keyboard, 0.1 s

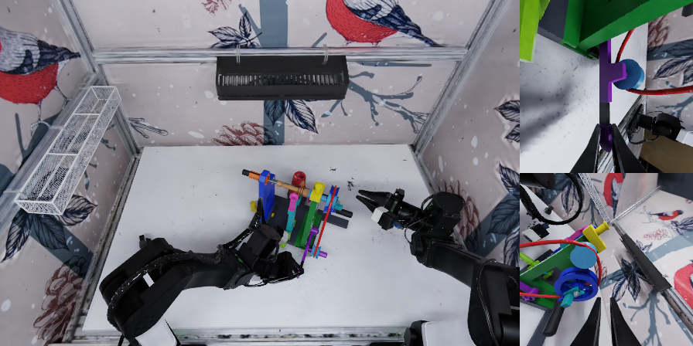R 269 641 466, -85 0 52, 29 -83 47, 13. L 103 814 331, 77 63 12, 64 -76 -12, 16. Camera 876, 0 76 65, 100 0 0

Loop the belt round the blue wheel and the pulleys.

R> x1 L> x2
